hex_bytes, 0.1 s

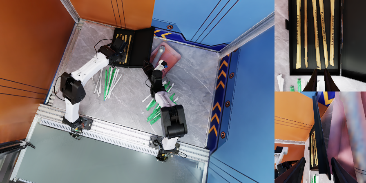R 67 809 326, -30 35 89, 42 88 -21, 55. L -121 816 385, 6 91 40, 99 1 -16, 15. Camera 900, 0 99 17, 100 0 0

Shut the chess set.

7E07E67FA7C78177B76707846A37BE81F8037DAD59
